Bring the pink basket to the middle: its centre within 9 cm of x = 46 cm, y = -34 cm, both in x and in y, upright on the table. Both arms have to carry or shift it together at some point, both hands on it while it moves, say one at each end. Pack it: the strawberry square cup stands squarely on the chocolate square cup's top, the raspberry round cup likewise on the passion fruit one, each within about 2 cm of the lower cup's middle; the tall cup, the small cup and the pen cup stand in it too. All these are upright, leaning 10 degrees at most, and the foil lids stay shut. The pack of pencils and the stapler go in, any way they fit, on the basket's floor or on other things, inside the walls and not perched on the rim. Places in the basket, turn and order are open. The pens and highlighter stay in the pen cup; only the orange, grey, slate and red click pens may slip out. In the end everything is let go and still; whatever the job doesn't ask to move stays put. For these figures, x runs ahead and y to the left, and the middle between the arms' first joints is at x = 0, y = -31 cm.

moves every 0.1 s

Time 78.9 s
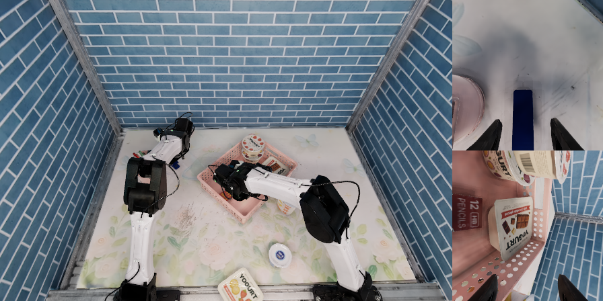C550 R540687378557549565534413536061 L442706413459583538566498575054

R505458423476489526530 L500532497497499501500
R503475416472487528516 L500533497496499501500
R503496412468485528510 L500532496496500501500
R500508411467485529500 L499531495495500501500
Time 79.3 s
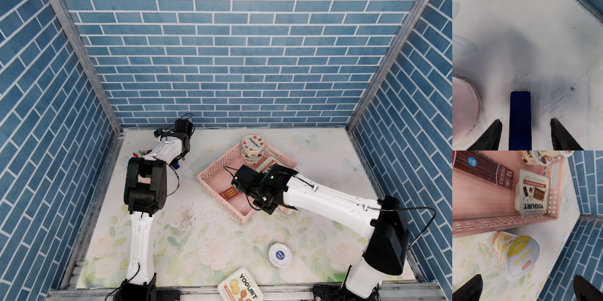C550 R544672354534574559549433556091 L442707414459582540566497575054

R497522410467484530500 L499530494495499501500
R495530410468484531500 L499527494495499501500
R492539414469485531500 L499527494495499501500
R487542420471486532500 L499527494494499501500
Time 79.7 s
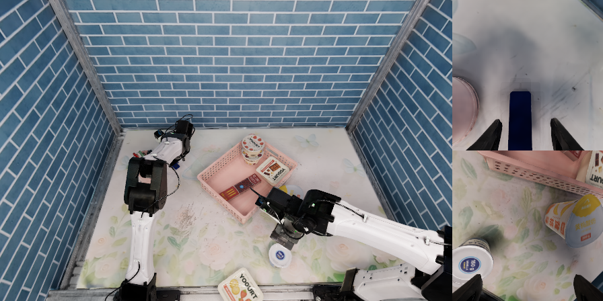C550 R551682324504594533552470580092 L442710413459582539566497575054

R482537435476488529500 L499525494494500501500
R479530447480490526500 L499517495496500501500
R476514469487493520500 L499505497
R477503483492495515500 L500497500
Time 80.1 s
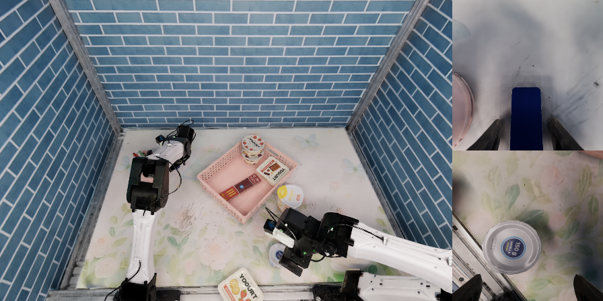C550 R551692310486598516549493587092 L442716411458584535566501575054

R480496492496497511500 L500496501
R484496494497498509500 L500496501
R487497495497498507500 L500496501
R489497495497498506500 L500496501
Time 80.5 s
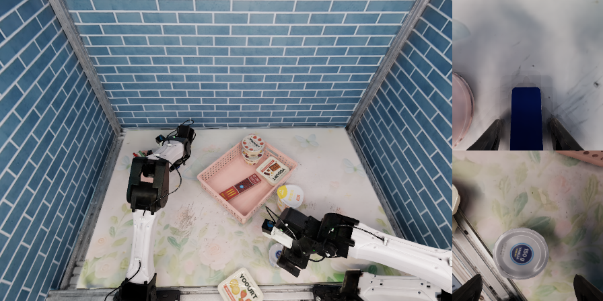C550 R549692309481597514548497588092 L442716411458584535566501575054

R492498496498499505500 L500496501
R494498497499499503500 L500496501
R497499498 L500496501
L500496501
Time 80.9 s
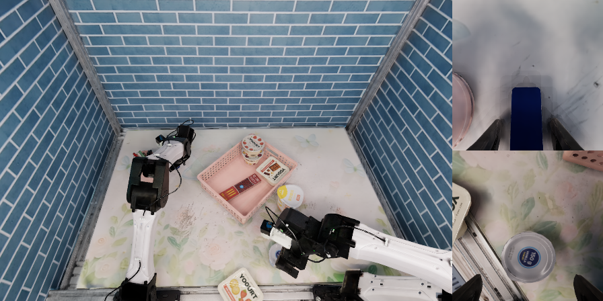C550 R547691308477597512547500588092 L442716411458584535566501575054

L500496501
L500496501
L500497501
L500497501
L500497501
L500497501
L500497501
L500497501
L501497501
L500497501
L500497501
L500497501
L501497501
L501497501
L500498501
L500498501
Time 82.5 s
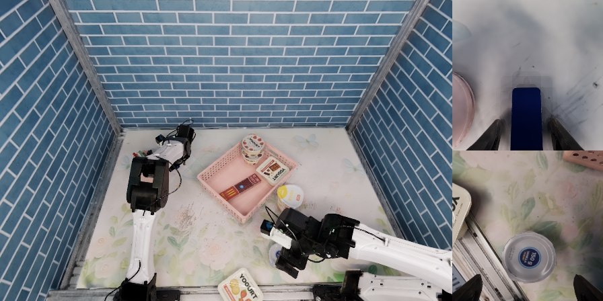C550 R547691308477597512547500588092 L442716412458584535566501575054

hold
hold
hold
L500499500500500500460
L500499500500500500460
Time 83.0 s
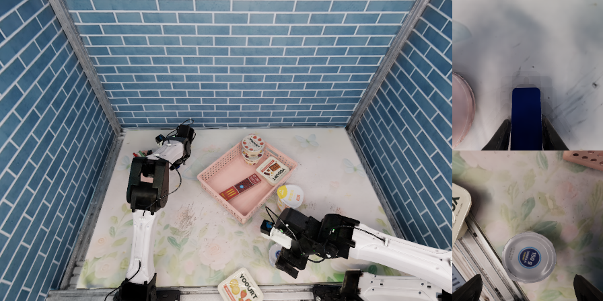C550 R547691308477597512547500588092 L442715412458584535566501575030

L500499500500500500478
L500499500500500500489
L500499500500500500489
L500500500500500500489
L502484499
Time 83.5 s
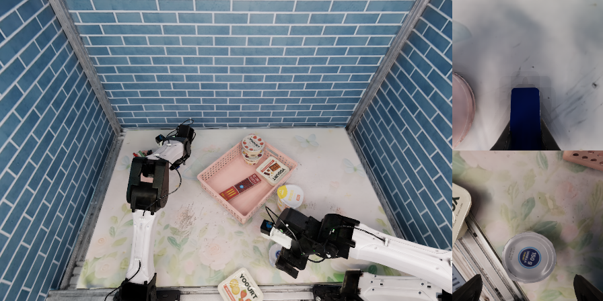C550 R547691308477597512547500588092 L442715412458584535566501575024

L504469498500502500490
L520450493501513500490
L535437487501523500490
L552435479499533500490
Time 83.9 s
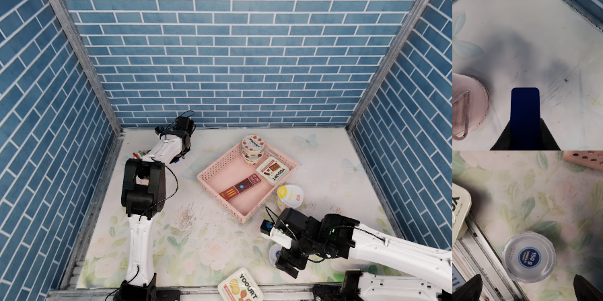C550 R547691308477597512547500588092 L446698411462582543573498568024

L564444474496540500490
L567465471494543501490
L566482470492545502490
L565497471491545503490
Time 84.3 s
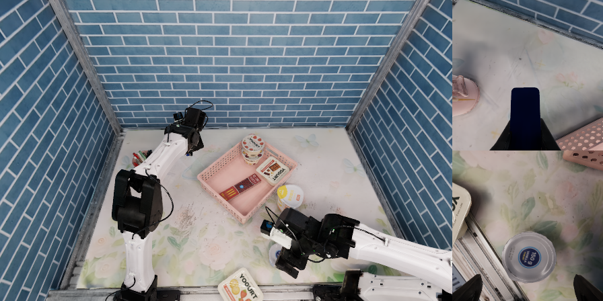C550 R547691308477597512547500588092 L463679405478580555592498539024

L566502473493546502490
L567508474494547502490
L569511474496547501490
L571512477498547500490
